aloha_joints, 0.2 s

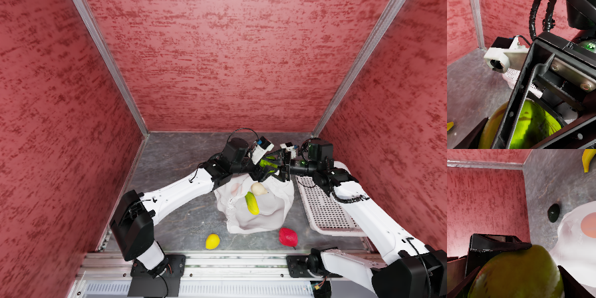R joints 9 72 58 -20 -56 61, 304 -112 276, 32 89 -32, -10 -30 -95, 74. L joints -47 97 79 -3 24 -2, 302 -121 281, 29 -90 -34, -91 -36 18, 68. Camera -51 57 799, 63 0 -77, 0 -100 1
[-0.818, 1.689, 1.376, -0.053, 0.413, -0.044, 0.75, 0.163, 1.251, 1.009, -0.346, -0.978, 1.057, 0.81]

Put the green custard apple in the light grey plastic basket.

[-0.818, 1.689, 1.376, -0.053, 0.413, -0.044, 0.72, 0.163, 1.251, 1.009, -0.346, -0.978, 1.057, 0.74]
